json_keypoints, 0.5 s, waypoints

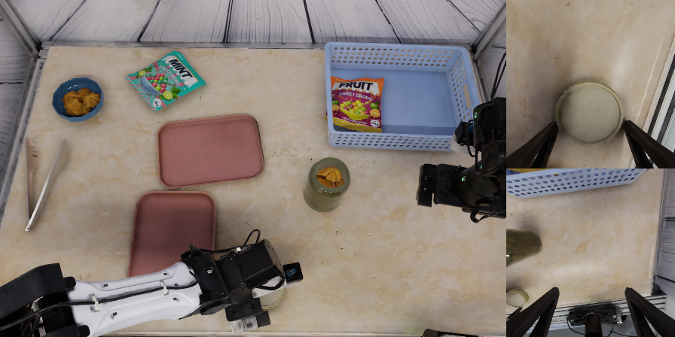R 268 -337 170, 16 -3 -99, -18 -98 0, 86. L 131 4 18, 8 -33 -94, -97 -22 0, 86. Camera 6 12 856, 42 -1 -91, 0 -100 1
{"right": {"points": [248.6, -333.4, 288.0, 277.0, -285.2, 169.4, 258.5, -389.4, 169.8]}, "left": {"points": [121.3, 42.6, 131.5, 78.8, -8.4, 18.3, 182.2, 15.4, 18.5]}}

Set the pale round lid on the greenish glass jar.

{"right": {"points": [248.3, -333.4, 288.1, 276.8, -285.0, 169.5, 258.2, -389.7, 170.0]}, "left": {"points": [124.5, 24.1, 123.8, 81.4, -25.9, 10.3, 185.1, -2.0, 10.4]}}
